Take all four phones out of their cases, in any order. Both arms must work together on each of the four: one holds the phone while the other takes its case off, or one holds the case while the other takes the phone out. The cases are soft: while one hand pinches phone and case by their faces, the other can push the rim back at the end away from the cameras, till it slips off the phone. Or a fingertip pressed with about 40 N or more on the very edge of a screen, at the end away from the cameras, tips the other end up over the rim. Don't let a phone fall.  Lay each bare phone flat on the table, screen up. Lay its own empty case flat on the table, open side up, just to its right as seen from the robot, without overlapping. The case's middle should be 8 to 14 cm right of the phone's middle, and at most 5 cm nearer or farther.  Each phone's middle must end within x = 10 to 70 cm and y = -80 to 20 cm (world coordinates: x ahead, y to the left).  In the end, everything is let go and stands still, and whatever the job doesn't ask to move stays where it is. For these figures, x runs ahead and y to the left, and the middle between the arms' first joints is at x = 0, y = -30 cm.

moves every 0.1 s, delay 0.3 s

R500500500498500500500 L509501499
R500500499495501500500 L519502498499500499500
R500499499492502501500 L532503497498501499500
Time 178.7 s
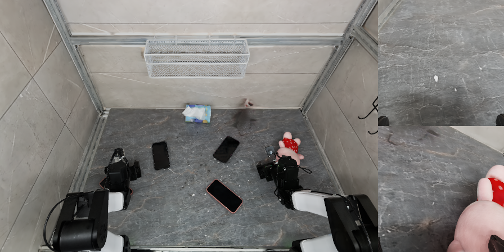C551 R595705372507547588592463512092 L430711369477552582597503526093

R500494501491502501500 L538504495497499498500
R501491502490504502500 L539503494497498498500
R501495499488504503500 L537500495498496498500
R501499496486505504500 L535497497499495498500
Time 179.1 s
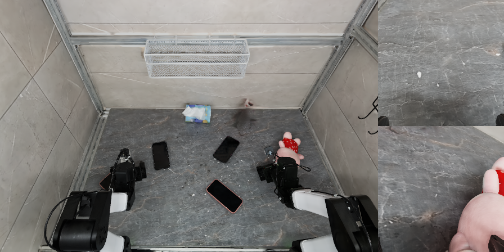C551 R595707371508553585592463515092 L438713369480554582597503522093

R502501494485505504500 L535495500500494498500
R502500495488505503500 L523493502501494498500
R501499495489505504500 L520497501500494498500
R500500495490504504500 L517500500499494499500
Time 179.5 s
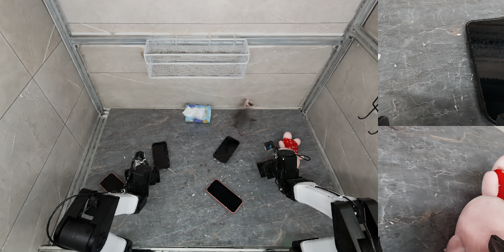C551 R595705372509562578593466516092 L454715366483558580598502519093

R501499496490504505500 L520500501499495499500
R500499497491504505500 L520498502499496499500
R499500498492503504500 L514497502499496500500
R500503498493503504500 L509498502500496500500
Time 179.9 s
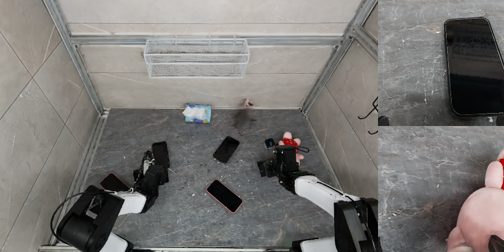C551 R595705371510570571594470516092 L462715365483559579598501520093

R500504497492504505500 L507499501500496501500
R500503497491505506500 L507499501500497501500
R500500498490505507500 L508497502500497500500
R500500498489505507500 L508496504
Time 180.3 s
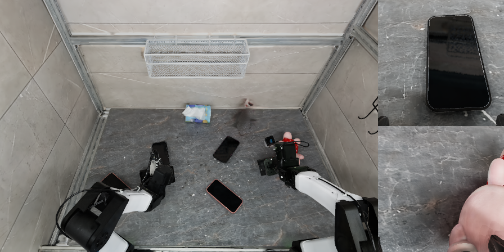C551 R594704371509574567595474517092 L468716365484560579598500521093

R501502497491504506500 L505496504
R500504495487506508500 L502497503
R499504493484508511500 L500497503
R499502494483509514500 L500496503
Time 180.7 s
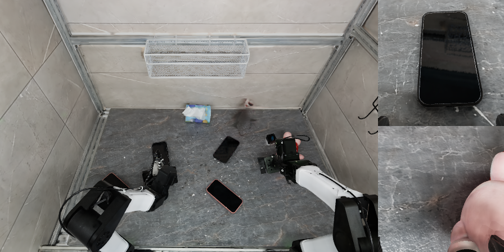C551 R594704371507579561597480515092 L471716364484560578598499521093

R499502492483509515500 L500496503
R498505489486507511500 L501496503
R497506489489505508500 L500497503
R496506490492503505500 L500498502
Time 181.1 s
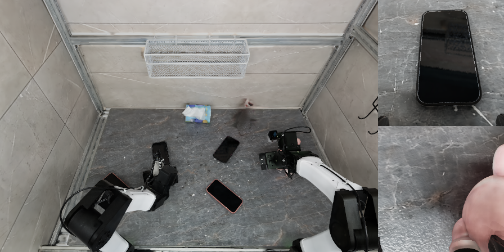C551 R595703372504586551599490510092 L471716364483561578598499522093

R497503494494502504500
R498502497496501503500
R499500499497501502500
hold
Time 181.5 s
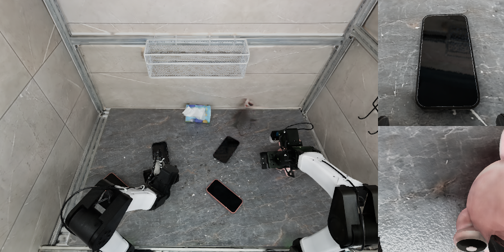C551 R595704370500590544600497506092 L471715365482560578597499523093

hold
hold
hold
hold
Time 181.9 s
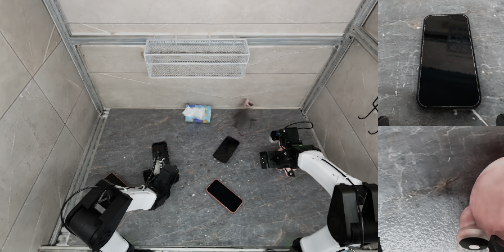C551 R594704369499591542600499505092 L471715365481560578597500524093

hold
hold
L499502506
L498504512
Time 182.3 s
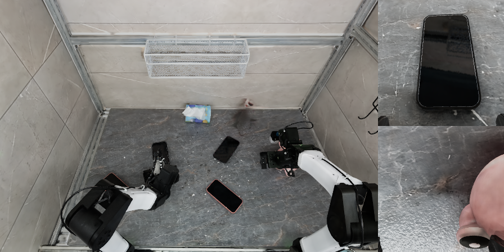C551 R595704369499591541600499505092 L471715365481560578597500524093

L498506521
L499505527
L500501524
L502498515502503499500
L502496508502503499500
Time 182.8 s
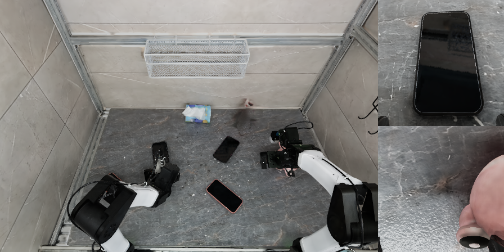C551 R595704369499591541600499505092 L470718368480561577597501524093

L501496505502503499500
L500496505
L500497504
L499497503
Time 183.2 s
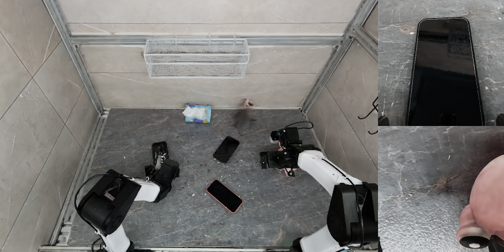C551 R595704369499591541600499505092 L471718372480561577597501524093

L499501504
L499505504
L499511504
L499515504
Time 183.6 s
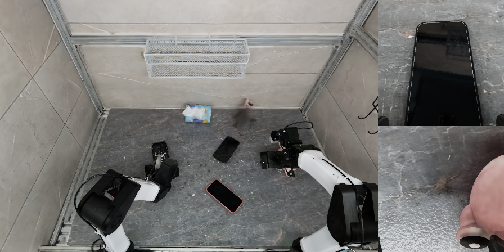C551 R595704369499591541600499505092 L471718373481560578597501523093

L499514504
L499510504
L499508503500500499500
L500508502
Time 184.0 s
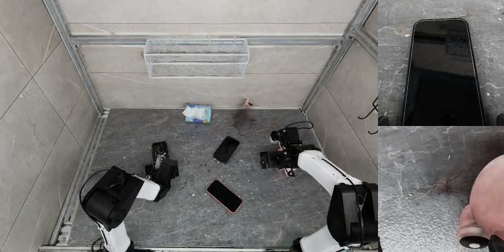C551 R595704369499591541600499505092 L470721374482560578597501522093

L499510501
L499510499
L498510498497500501500
L498511496496500501500
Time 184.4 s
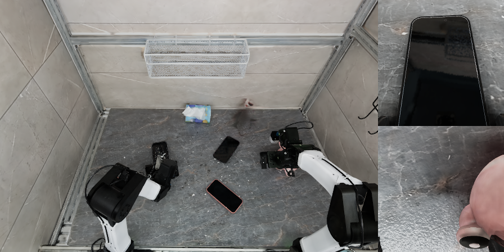C551 R595704369499591541600499505092 L470723376482559579597499522093

L498511496496500501500
L498511495496500500500
L498511495496500500500
L498511495495500500500
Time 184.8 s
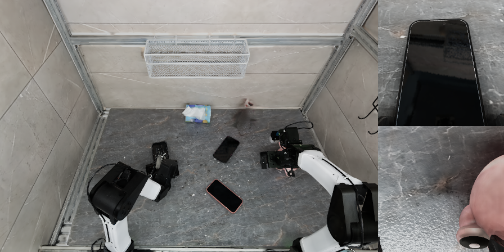C551 R595704369499591541600499505092 L471723376482558580597499522093

L498511494495500501500
L498511494495500501500
L498511493495501501500
L498511493495500501500
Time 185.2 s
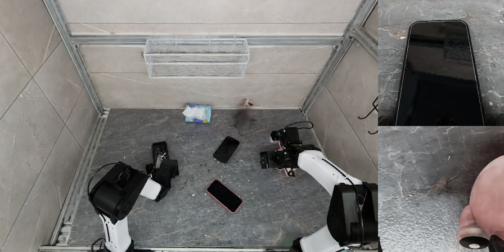C551 R595704369499591541600499505092 L470723377482558580597499522093

L498510493495500501464
L498510493496500501464
L499510493495501501480
L499510493495501501483
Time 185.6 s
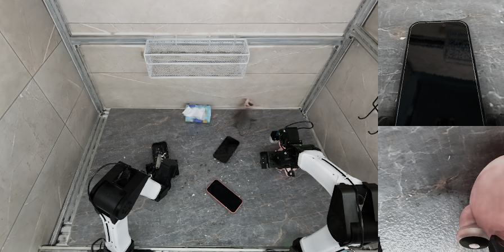C551 R595704369499591541600499505092 L470723377482558580597499523085

L499510493495501501483
L499510493495501501483
L500503495497501501490
L501495497498501501490
L504480500501501501490
L507466503504502501490
L508463504505502501490
R492501499499501500500 L519460498508505500490
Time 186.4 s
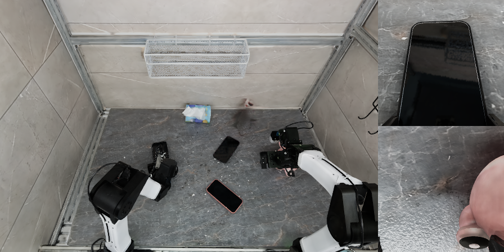C551 R595704369499591541600499505092 L470723377482558579597499523075

R483501498497502500500 L530457494511508499490
R483502498497502500500 L531458495512508498490
R474503494495503500500 L531462490513508498490
R470505490493506499500 L530469486511508498490
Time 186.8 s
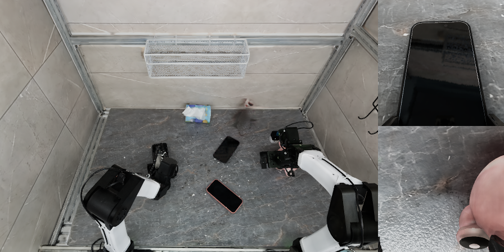C551 R594704370499591541600500504092 L472721374483562577598502520075

R463505489491507499500 L533473480510509498490
R473505489492507498500 L527471487511506497490
R475505488491508498500 L526468488512506495490
R473506486490509498500 L527469487512506495490
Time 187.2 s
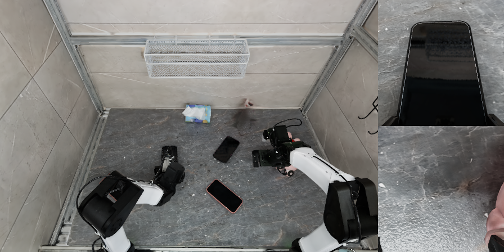C551 R584704370498592539600501504092 L482719368493562578600502507075

R466506487489509498500 L532470482512507495490
R473506486491507498500 L528470488512505494490
R475507485490508497500 L526471489512504494490
R474506484490509497500 L525471488512503493490
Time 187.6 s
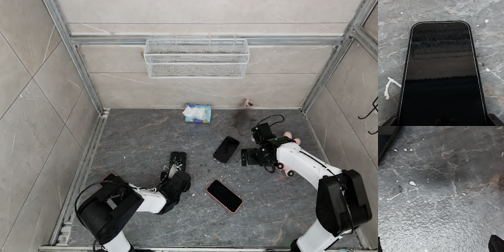C551 R573704370499594533600501500092 L491719360502563578600503495075

R467506486489509497500 L529472484511505493490
R475506485491507497500 L526471489511504492490
R476506483490507496500 L519474496511501492490
R475506482489508496500 L514478500511499492490
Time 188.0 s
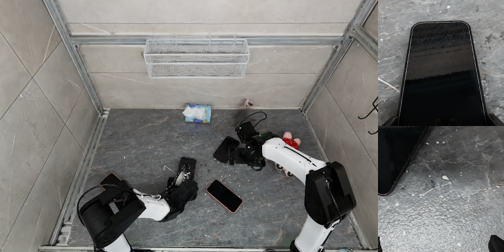C551 R561705369499596527600502495092 L500720353510563577599504484075

R468506484488508496500 L514483499511499492490
R476507483490506496500 L513482501511499492490
R477507480489506497500 L509487502509498493490
R476507479488507497500 L506493502506499494490
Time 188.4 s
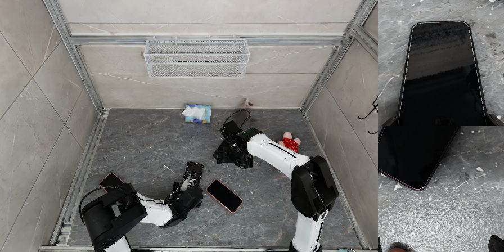C551 R549706369500598522600502491092 L505721348515563576597504477075

R467506481487508498500 L504499500504499495490
R475507482489506497500 L503499499503500496490
R475508477488505497500 L501501497502500498490
R477507477487506496500 L499504495500501499490
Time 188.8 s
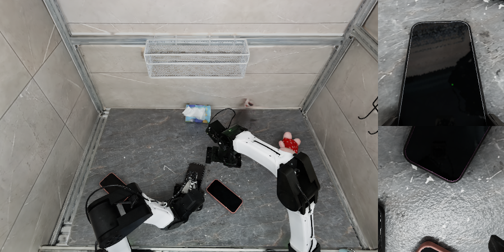C551 R538706368500599516599502486092 L506722347517561578597502478075

R474505480487506497500 L498506493
R477506479488506497500 L497508492498502501490
R484507476488505496500 L497507492
R490507477488504495500 L497507492498502502490
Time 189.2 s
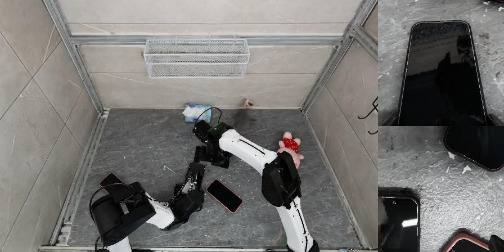C551 R526707367499599511598503482092 L507722348517559578598500478075

R493506481489504495500 L497507493498502502490
R497506482490503495500 L497507493498502502490
R500506481491502495500 L497506493498502502490
R501505481491502495500 L497506492498502502490
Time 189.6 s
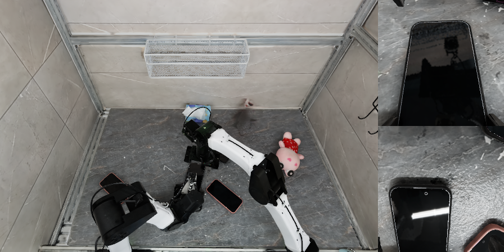C551 R517708366498600506598504478092 L507723347518559579598499479075

R499505482492501495500 L497506493498502502490
R499505483493501495500 L497506493498501503490
R501506483493501495500 L497506494498501503490
R503506483492501495500 L497506494498501503490
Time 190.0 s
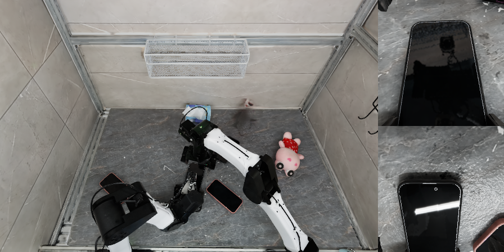C551 R514708365497600503597503475092 L507723347518559579598498479075

R505506484493501495500 L497506495498501503490
R506506485493500495500 L497505495498501502490
R508506485494500494500 L498504496
R507506486494500495500 L498504496
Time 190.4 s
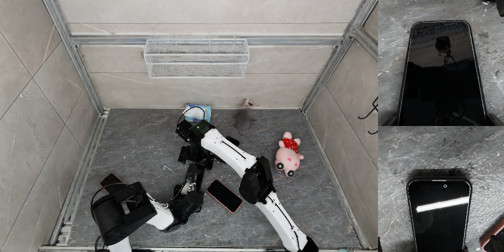C551 R511708365497600502597504474092 L507723347518559579598499478075

R507506486495500495500 L498504497
R507506487495500495500 L498504497
R506506488495500495500 L498504497
R505505490496500496500 L498504497
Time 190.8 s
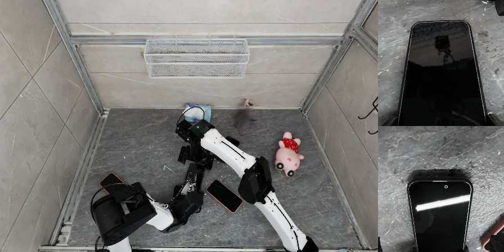C551 R511708365497600501597503474092 L507723347519559579598499478075

R504504494497500497500 L498504498
R502500499 L498504498
R501499500 L499504498
R499498502 L499504498
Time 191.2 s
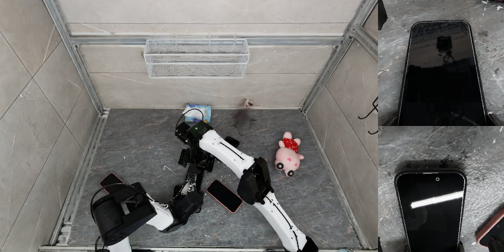C551 R512709362501600497597499474092 L507723347519559579598499478075

R499498502 L499504498
R499498502 L498504498
L498504498
L498504498
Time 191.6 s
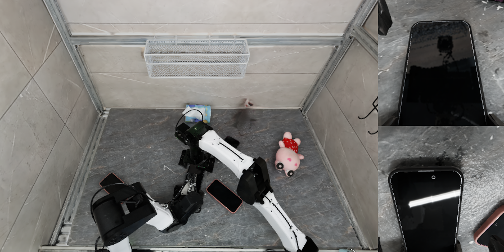C551 R513710361502600495597497474092 L507723347519559579598499478075

L499504498
L499504498
L499504498
L498504498
R498506499 L499504498
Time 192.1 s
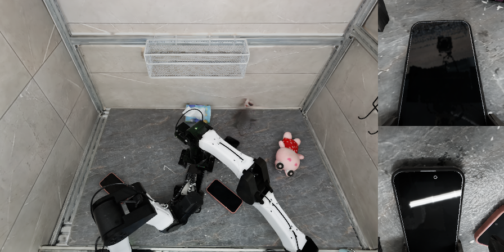C551 R512709361502600496597497474092 L507723347519559579598499478075

R496511497499500501500 L499504498
R495521497497500501500 L499504498
R493526496496501502500 L499504498
R492519498498501503500 L499504498
R493517498 L499504498
R494513499499501501500 L498504498
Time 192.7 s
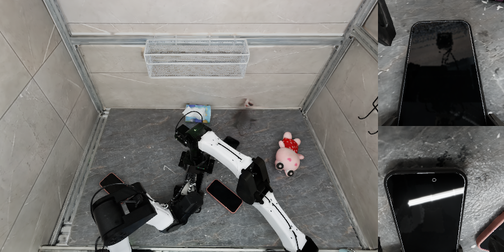C551 R513712361502600494597496474092 L507723347519559579598499478075

R495509500 L499504498
R497507499 L499504498
R496503500 L499504498
R496500500 L499504498
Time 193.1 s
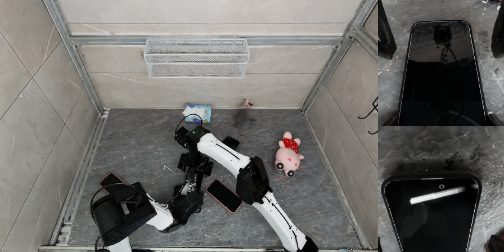C551 R511717360501600492596497473092 L507723347519559579598499478075

R497500500 L498504498
R497500500 L499504498
R497503500 L499504498
R498506499 L499504498
R499511499 L499504498
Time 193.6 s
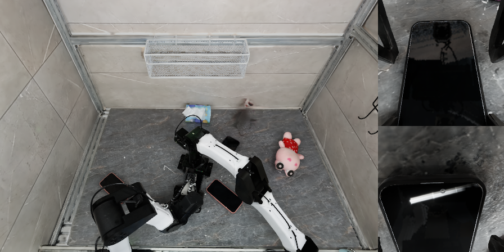C551 R511718360501600491596497473092 L507723347519559579597499478075

R501514498 L498504498
R501512499 L499504498
R500508500 L498504498
R501510500 L499504498
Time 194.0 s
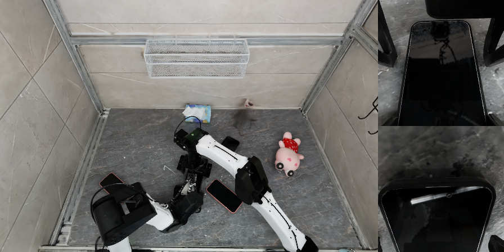C551 R510721360501600491596497473092 L507723347519559579597499478075

R501513499 L499504498
R502515499 L499504498
R502515499499500499500 L499504498
R502516499 L498504498
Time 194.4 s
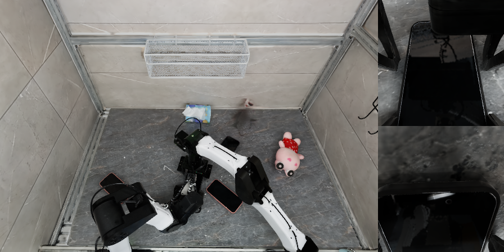C551 R510722360500600491596497473092 L507723347519559579597499478075

R502515499 L498504498
R502515499 L499504498
R502515499 L499504498
R502515499 L498504498
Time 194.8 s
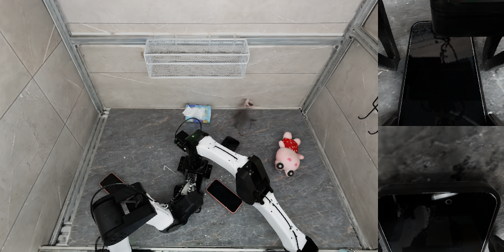C551 R510722360500600492596498473092 L507723347519559579597499478075

R502515499 L499504498
R502515499 L498504498
R502515499 L499504498
R502515499 L499504498
R502515499498500499466 L498504498498501501509
R502515499498500499466 L499504498
R503515498498500498481 L500504497
R503515498498500498483 L501504497
R503515498498500498483 L501504498
R503515498498500498483 L501504498
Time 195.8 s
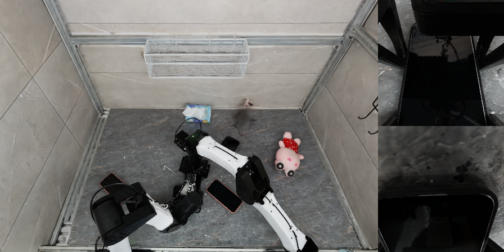C551 R510722360499600492596499473075 L506723347518558579598499479075

R500500498499500500490 L500506496498503503500
R497485499499500502490 L500507495499503505500
R495477499500500503490 L499508494499504507500
R495471500500500504490 L497511493501505513500
R495466500501500505490 L495515491503506518500
R495463500502501506490 L494516491504507521500
R495461500502501506490 L493518491503507523500
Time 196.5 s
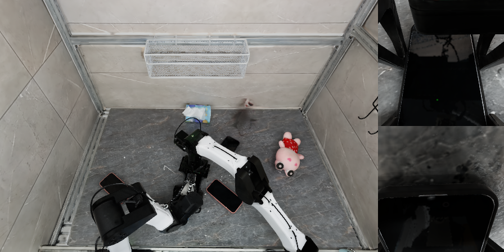C551 R510722360500600491596498473075 L506723346517558579598500479075

R494462501502501506490 L493519491501507520500
R494462501502501506490 L493520492500507519500
R493461501503501507490 L494521492496507510500
R492460501503501509490 L495521492494507502500
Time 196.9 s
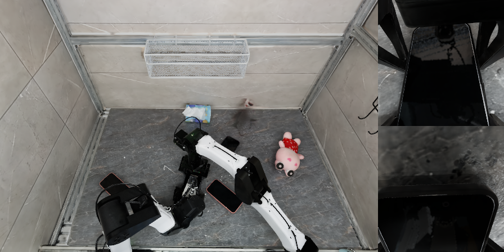C551 R510720359501600490596497474075 L506722346513553584598508479076

R491459502503501510490 L496521492491506494500
R490457502503500510490 L499520493489505487500
R489457502504499511490 L502519493488505486500
R489457502504499511490 L504517493488504486500
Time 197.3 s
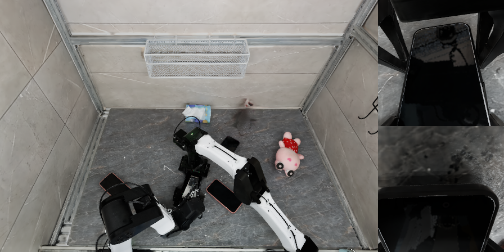C551 R510720359501599489596496473075 L506721346514550586597509478076

R490459502503499511490 L504516493490504491500
R490459503503499511490 L504517493490504494500
R492463503504499509490 L505513494492503499500
R493467503504499507490 L505509496493503503500
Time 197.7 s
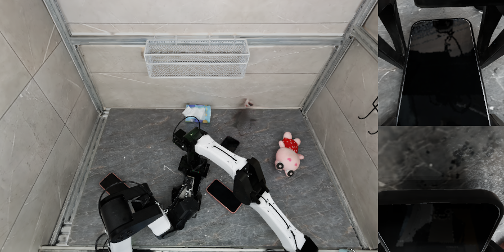C551 R510719359501599489596496472075 L505722345522550584597497476076

R496478503503499505490 L505503499493502505500
R500486504503499503490 L505498502494501506500
R502492504503499501490 L505495503495501506500
R501494504 L504495504496500504500
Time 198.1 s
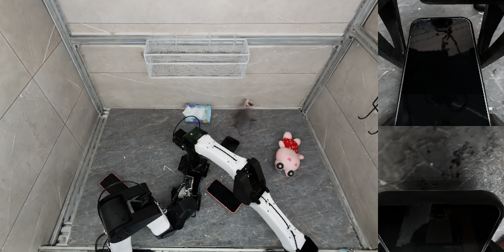C551 R510719359501599489596496473075 L505722345523551583597495477076

R501494505503499501490 L505490504497500502517
R502497505503499501490 L505488504497500501516
R502496505503500500490 L505488505498500500511
R504499503 L505489507
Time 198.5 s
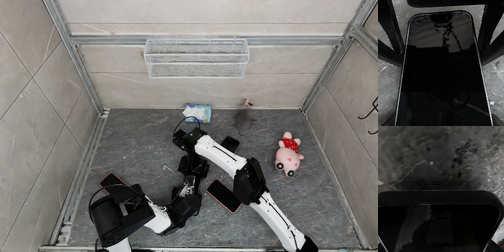C551 R509720358501599488596496473075 L505723345519558579597500477078

R504501504503499499490 L505488509
R505503504503500499490 L505488509503499498500
R505505504503499498490 L506488509503499498500
R506507505504499498490 L506488509503499498500
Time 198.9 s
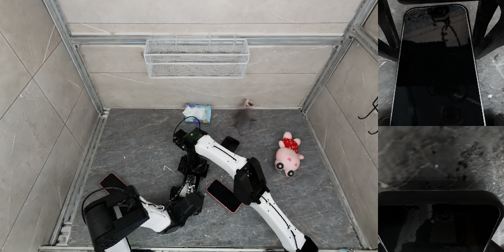C551 R509720359499599488596498473075 L505723343519562576597501476090

R505505505504499497490 L506489509503499498500
R506504504504499497490 L506489508504500497500
R505502505504499497490 L505489507504499497500
R506502504503499497490 L504490507504499496500
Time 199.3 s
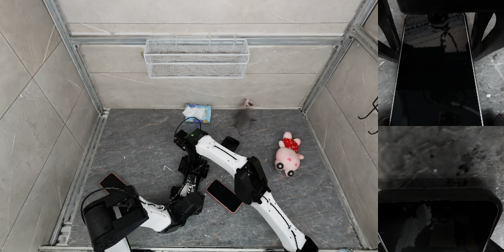C551 R509722359498599488596499472075 L506723343519563575597501475090

R506501504503499497490 L504490507504499496500
R506501504503499497490 L504490507504498496500
R506502504503499497490 L504490506504498496500
R506501504503499497490 L504491506503498496500
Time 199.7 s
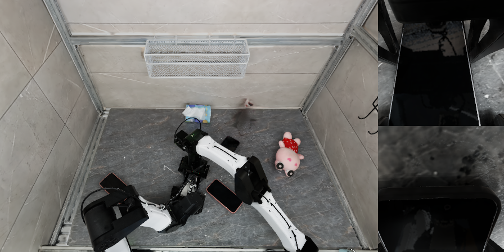C551 R509722359497599488596499472075 L506723344519563575597502474090

R505501504503499497490 L503492505503498496500
R506502503503499497490 L503492505503498497500
R506501503503499497490 L502494503502499498500
R505501503502499497490 L502496502
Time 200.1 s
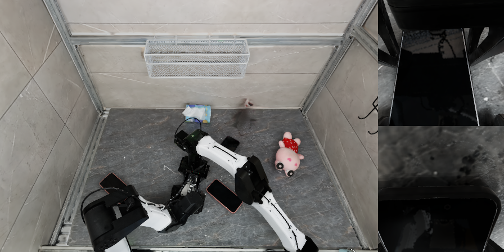C551 R509722359497599488596499472075 L506722344519562576597502474090

R504501504502500497490 L501498500
R504501504 L501498500
R504501503
R503502502
